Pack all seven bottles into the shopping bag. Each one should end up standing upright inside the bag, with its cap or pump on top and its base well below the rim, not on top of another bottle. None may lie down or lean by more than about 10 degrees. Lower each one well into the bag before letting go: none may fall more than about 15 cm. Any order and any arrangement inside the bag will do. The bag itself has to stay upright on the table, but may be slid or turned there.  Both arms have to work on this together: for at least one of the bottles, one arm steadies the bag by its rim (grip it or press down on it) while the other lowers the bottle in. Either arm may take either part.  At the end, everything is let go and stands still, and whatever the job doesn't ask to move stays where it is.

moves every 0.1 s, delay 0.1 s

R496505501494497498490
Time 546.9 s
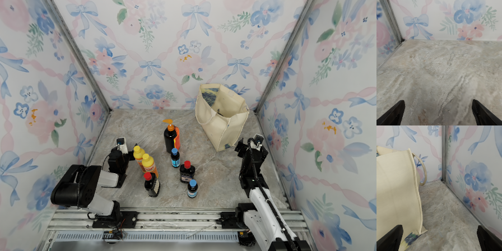C551 R584668359541520589591500458092 L414699376491528595600502509093

R492509501489493496490
R487507503484489494475
R484499505483486492480
R482489507483484491466
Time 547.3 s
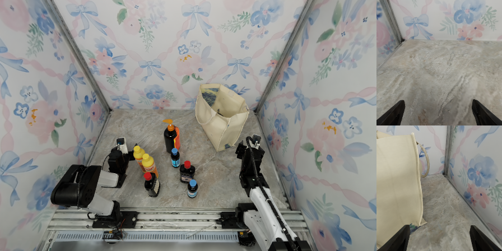C551 R582670359536528589593494464069 L414699376491528595600502509093

R481487507483482490476
R480486506482480489487
R479485505482479489500
R479484504483479489500
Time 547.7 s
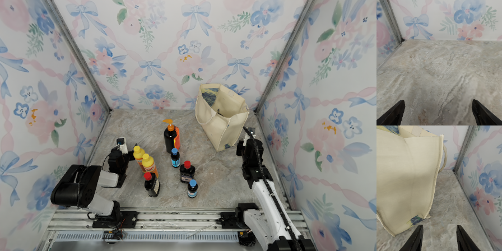C551 R577665362524540589597482482041 L414699376491528595600502509093

R479484504483478489500
R479484503483477490500
R479484502484477491500
R478483501485476492500
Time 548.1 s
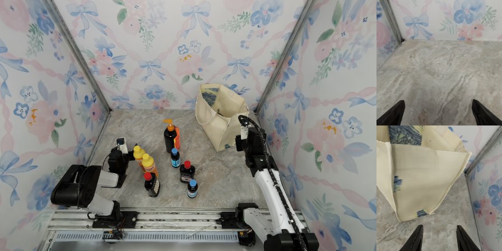C551 R571658365511551585596472505041 L414699376491528595600502509093

R477484500485476492500
R477484501485475493500
R477484501485475494500
R477485500486474495500
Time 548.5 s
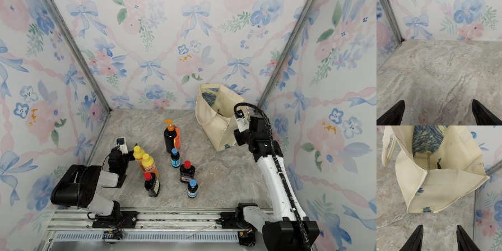C551 R565651368497562579590468529041 L414699376491528595600502509093

R477486500486474496500
R477487502488474496500
R477487505489475497500
R478491508490475498500
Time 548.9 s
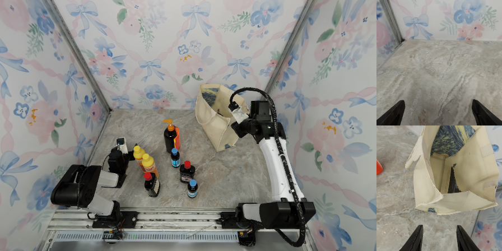C551 R560644372483570569579468552041 L414699376491528595600502509093

R479493508491477498500
R484498503492482499500
R485502501493484500500
R486502500493486501500
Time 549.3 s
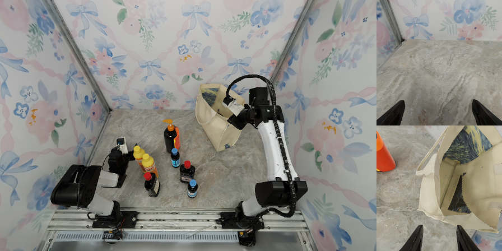C551 R555641378472575560567471568041 L414699376491528595600502509093

R487501503494487501500
R489501504496490501500
R491503503497492501500
R493501502498494501500
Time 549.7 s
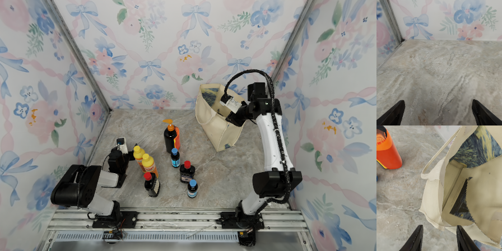C551 R553642380467578554560473575041 L414699376491528595600502509093

R494499505499494501500
R494499506499495501500
R494500505499495501500
R495501502499496501500
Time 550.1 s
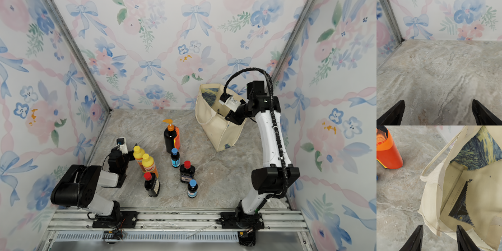C551 R552642383466578553558473577041 L414699376491528595600502509093

R495500499499497501500
R495500498499497501500
R496499498499497501500
R496499498499497501500
R495499498499497502500
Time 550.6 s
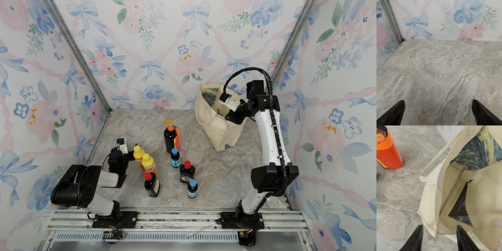C551 R552642383466578552557473578041 L414699376491528595600502509093

R496501499
R497502499
R498501500
hold
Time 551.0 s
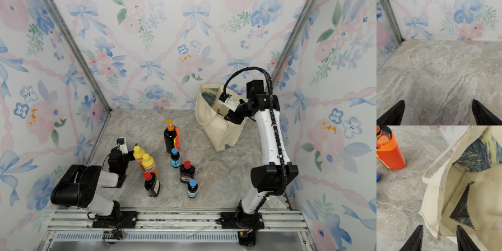C551 R551642383464578551556475579041 L414699376491528595600502509093

hold
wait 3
R498502509503501499500
R494505518506502499500
R490512522506502499500
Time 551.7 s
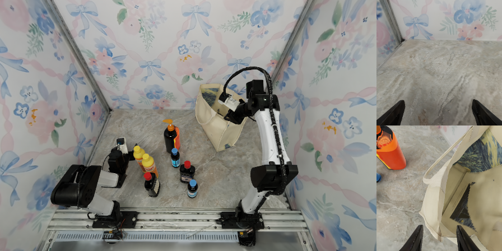C551 R551642384463577551555474579041 L414699376491528595600502509093

R488520522504502499500
R490523515500502499500
R492525510497502500500
R496519507498503500486
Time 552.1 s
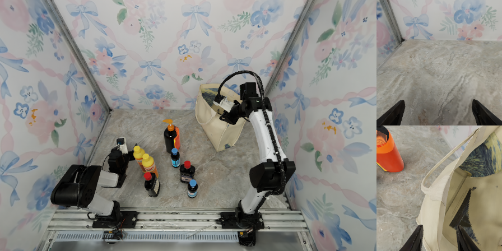C551 R547647387462577551554473580041 L414699376491528595600502509093

R499514506498503499486
R500508505499503499492
R501504505
R501503505
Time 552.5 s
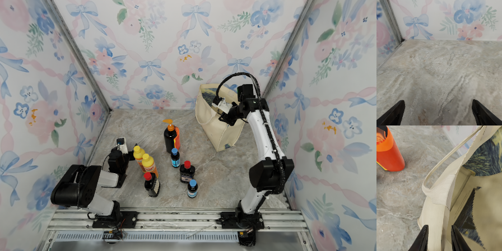C551 R546651388462578550554475581027 L414699376491528595600502509093

R501503504
R500502504501502499473
R500502503501501500473
R501503501500501500489
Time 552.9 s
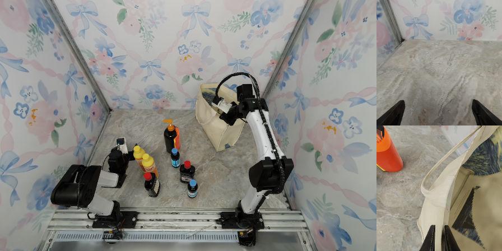C551 R546651389463578551555474579010 L414699376491528595600502509093

R500503500500500500492
R500502500500500500492
R500502499500500500492
R502502501501507499492
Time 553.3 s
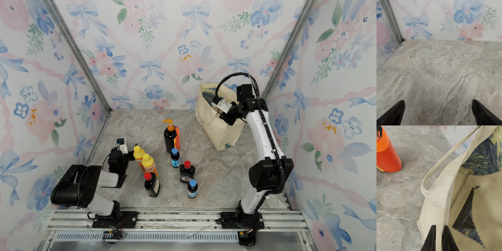C551 R546651389464578551556474579009 L414699376491528595600502509093

R503501503502514498492
R501501499502521497492
R498502496501525497492
R494503492500528498492
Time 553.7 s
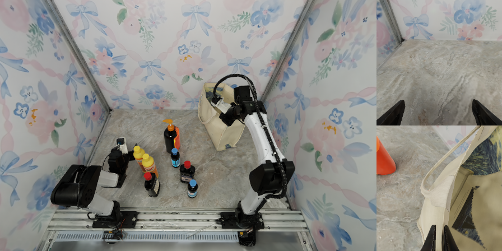C551 R545651389472578557564471571009 L414699376491528595600502509093

R491504489499530499492
R488505487498530501492
R486507485497530503492
R485507486496530504492
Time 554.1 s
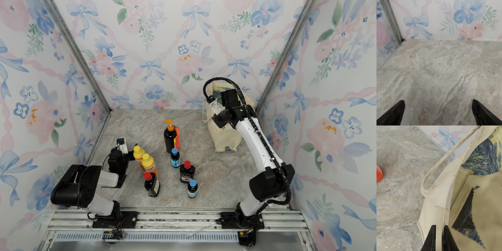C551 R541651387491577564578465552009 L414699376491528595600502509093

R485508486495529504492
R486509490494528504492
R487510494494528503492
R488509498495527502492
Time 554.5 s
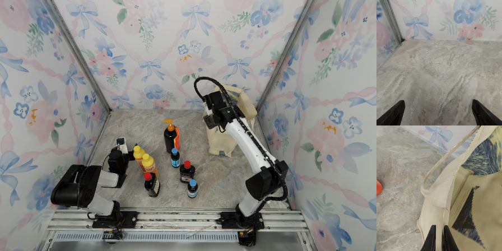C551 R534651385506576564589466532009 L414699376491528595600502509093

R487509499496524503492
R491509499496518503492
R492508500497512504492
R492507501498508505492
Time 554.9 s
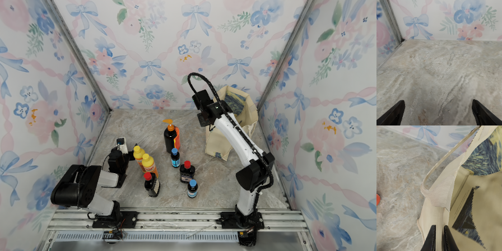C551 R531651386519577561593466514009 L414699376491529595600502509093

R489506503499505506492
R486505505499503506492
R484505506500502506492
R483504507500502506492
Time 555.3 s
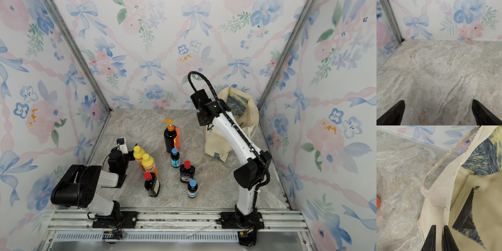C551 R531651386521577560594467509009 L414699376491529595600502509093

R484504507501502506492
R486504506500501506492
R489504504500501505492
R490504504500501505492
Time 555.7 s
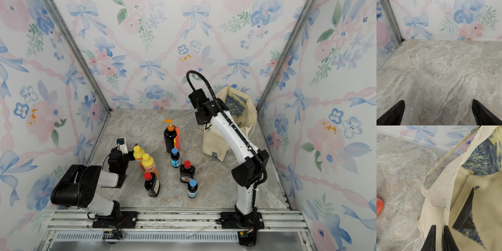C551 R529651387521577561594468508009 L414699376491529595600502509093

R490504504500501505492
R490504504500500505492
R490504504500500504492
R491504504500500504492
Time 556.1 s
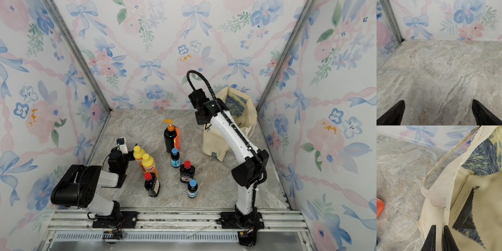C551 R529651387521577561595469508009 L414699376491529595600502509093

R491504504500500504492
R491504504500500504532
R491504504500500504532
R492503502499499503523
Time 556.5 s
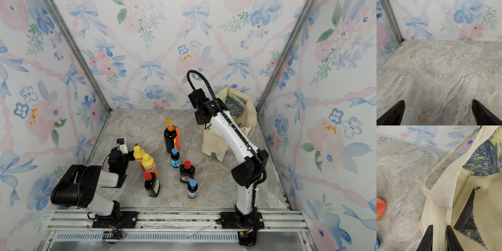C551 R527652388519577560595471507027 L414699376491529595600502509093

R498498500
R502494498
R503494498
R503486490
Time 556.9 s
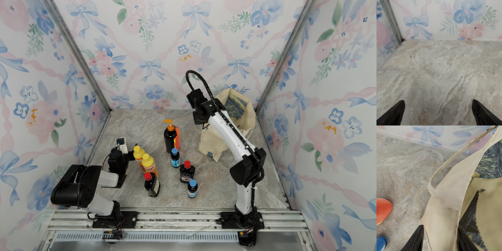C551 R525653389516579560596474508039 L414699376491529595600502509093

R501477482
R499470476
R500470472499501497500
R506478483500501502500
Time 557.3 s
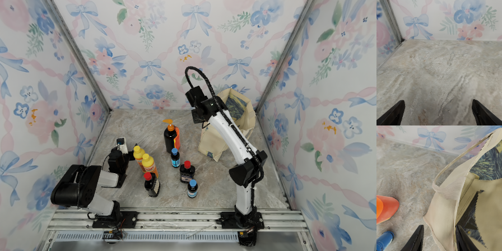C551 R522644385512577563597477510039 L414699376491529595600502509093

R512486495501501507500
R522489502501501512500
R530479503504500518500
R540471501507500520500
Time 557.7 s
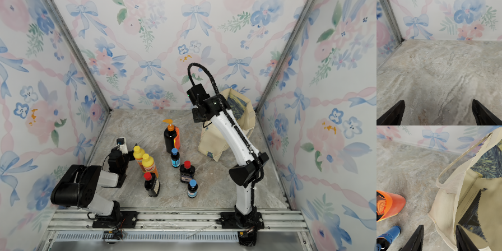C551 R523642383506579561598484510039 L414699376491529595600502509093

R543470499508500519500
R537475499507499516500
R535484501505499513500
R536492502503499510500
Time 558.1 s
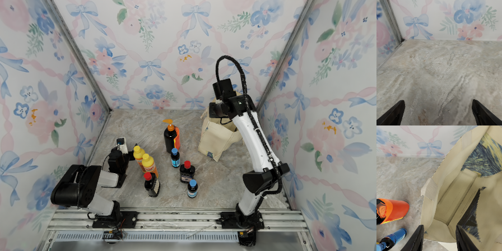C551 R538635383495576565600503504039 L414699376491529595600502509093

R541496501503500509500
R532494499504499507500
R531492497505499507500
R533492498505499507500
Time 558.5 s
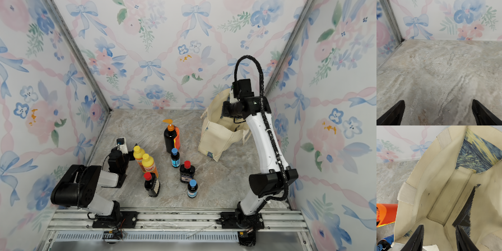C551 R551637385491576564599512499039 L414699376491529595600502509093

R539495498504501507500
R533496498504501505500
R531498498504500506500
R532499498504499507500
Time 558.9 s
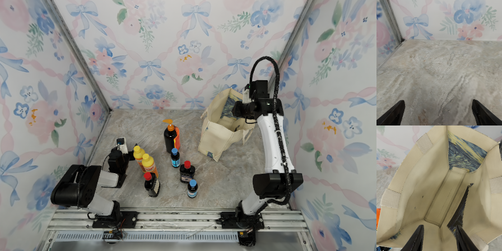C551 R563638385489575565598520494039 L414699376491529595600502509093

R537500498505500508500
R531498498505500506500
R527501498505499507500
R528502499505499508500
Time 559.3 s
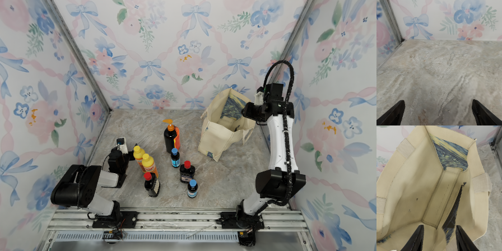C551 R575641385485574565595529489039 L414699376491529595600502509093

R534507499505500510500
R529505499504500507500
R526510502504499510500
R525514504503498511500
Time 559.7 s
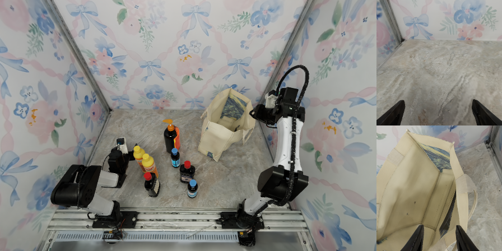C551 R586642384481571568591538485039 L414699376491529595600502509093

R525520505502498512500
R525522505501498512500
R517519504502497512500
R511514503503497511500
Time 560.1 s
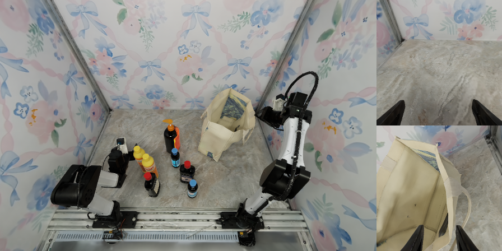C551 R594648386474568568585549483039 L414699376491529595600502509093

R507510502503497508500
R506509501502497506500
R506508501501498505500
R507510500500499504500
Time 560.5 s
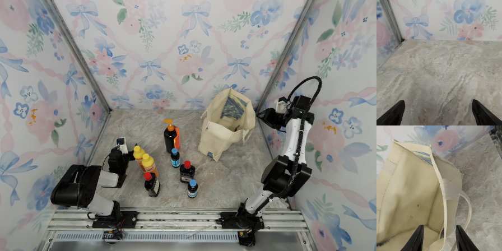C551 R597651387468565569581556484039 L414699376491529595600502509093

R508510499500499503500
R508510499500499503500
R508510499500500503500
R507509499
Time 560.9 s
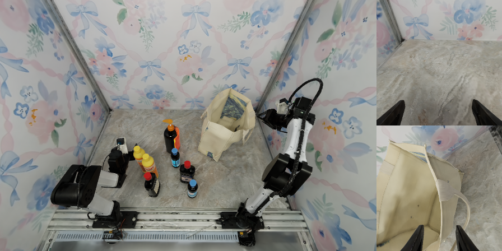C551 R598653387466565569579559483039 L414699376491529595600502509093

R505507498
R503506498
R503506498
R502506498
R502505497
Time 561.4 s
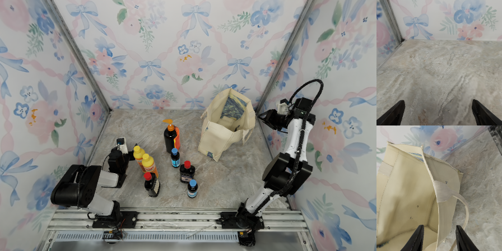C551 R599654387466564569579560483039 L414699376491529595600502509093

R502504498
R502502499
R500500500
hold
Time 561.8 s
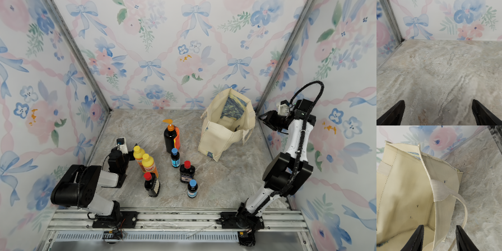C551 R600655387465564569578560483039 L414699376491529595600502509093

hold
hold
hold
R496503493495499502500
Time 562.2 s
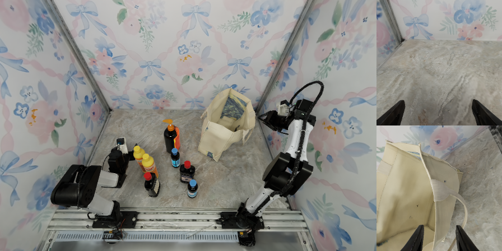C551 R600655387465564569578560484039 L414699376491529595600502509093

R492505487491499504500
R490507483488499505500
R492503487491500504500
R492498488491499503500
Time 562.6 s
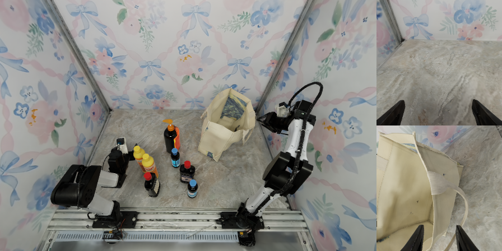C551 R598657384462567564576562481039 L414699376491529595600502509093

R492494489491499502500
R494493491492499501500
R496493497495499499500
R498492503498498497500
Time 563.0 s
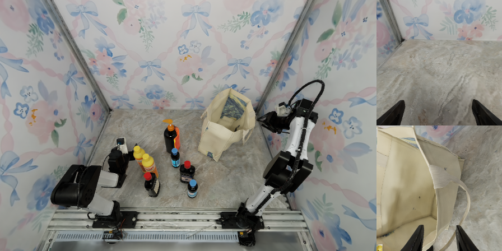C551 R597655383460569560575563478039 L414699376491529595600502509093

R499494504499499497500
R498496502498499497500
R497498498497500498500
R497498498
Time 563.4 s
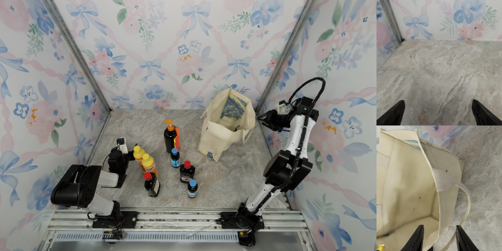C551 R598654384460569560576562479039 L414699376491529595600502509093

R497499498
R497499498
R498499498
hold
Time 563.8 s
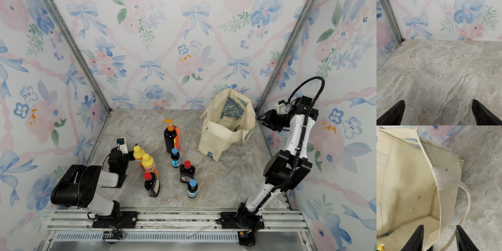C551 R597654384461570559576561479039 L414699376491529595600502509093

hold
hold
hold
hold
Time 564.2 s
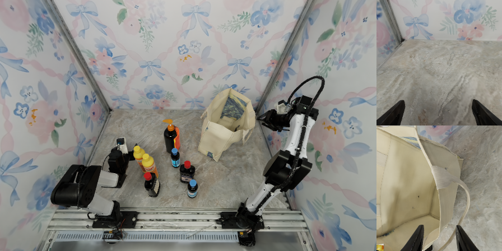C551 R597654383461571558577560478039 L414699376491529595600502509093

hold
R501502510503500499500
R501506520506501497500
R497513524506501497500
R494520524504502498500
R490524517500501501500
R487522511498501502500
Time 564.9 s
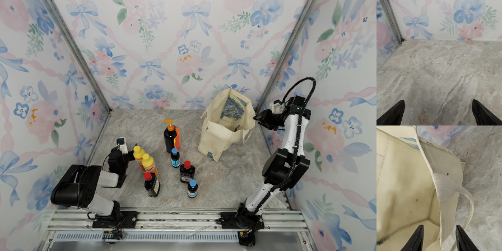C551 R594658389461571559578559480039 L414699376491529595600502509093

R492515507498501502488
R497511504498502502488
R502506503500502501493
R503505502
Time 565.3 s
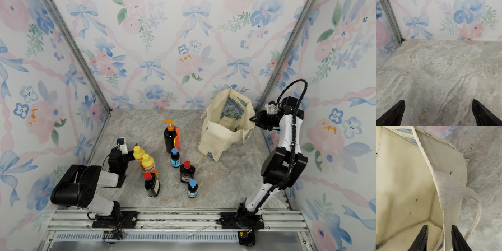C551 R591662391460571558578560480028 L414699376491529595600502509093

R503505501
R502505501
R502504500499502501472
R502502500500501500472
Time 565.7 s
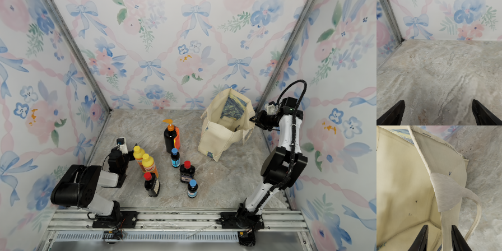C551 R591663391460571558577560479019 L414699376491529595600502509093

R502500500500501500489
hold
hold
hold
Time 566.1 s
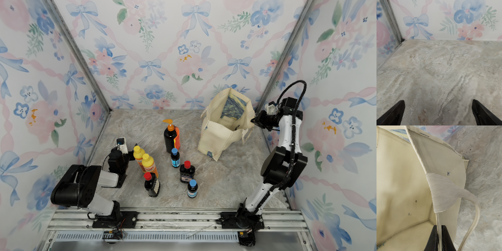C551 R591663391460571559577560479004 L414699376491529595600502509093

R503499499502506498497
R507497500504511496497
R506496491503519496497
R505494484502525495497
R499495476500528495497
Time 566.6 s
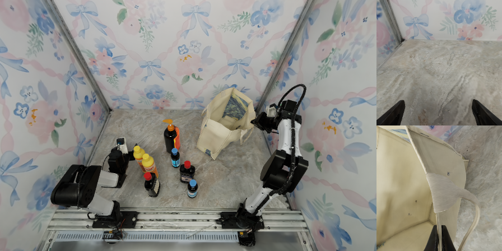C551 R591664389466569563574562472004 L414699376491529595600502509093

R494497471499529496497
R491499470499529497497
R491500470498529497497
R490500471498530497497
